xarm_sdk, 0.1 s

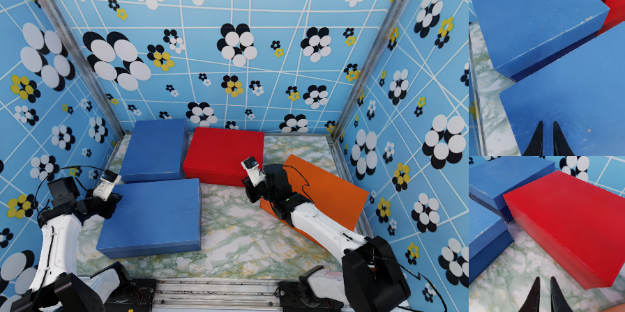R 333 -95 181, 65 57 -50, 65 -76 -1, 11. L 264 363 167, 68 -18 -71, -38 -91 -13, 11. Camera -120 -68 873, 64 2 -77, 2 -100 -1
right.set_servo_cartesian([332.5, -95.0, 180.8, -178.6, -59.9, 39.1])
right.set_gripper_position(99)
left.set_servo_cartesian([264.5, 363.1, 166.9, -169.5, -43.6, -30.1])
left.set_gripper_position(102)

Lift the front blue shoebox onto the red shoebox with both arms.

right.set_servo_cartesian([313.7, -52.8, 176.5, -179.4, -61.6, 49.5])
right.set_gripper_position(22)
left.set_servo_cartesian([243.2, 373.3, 163.7, -173.5, -37.3, -34.9])
left.set_gripper_position(18)
